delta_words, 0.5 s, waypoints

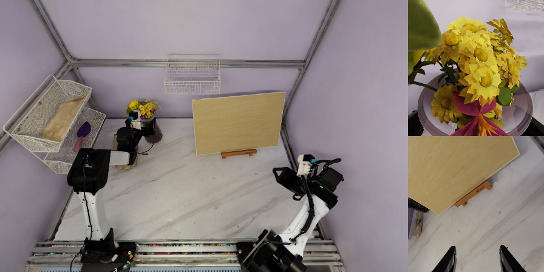R 313 690 367, -29 57 77, 80 59 -13, 49. L -295 719 693, 24 -2 97, 97 0 -24, 93. Camera 902, 1 78 63, 100 -1 0

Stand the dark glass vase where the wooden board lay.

R right 0 open 1 L right 4 down 17 away 8 tipnear 2 tipleft 1
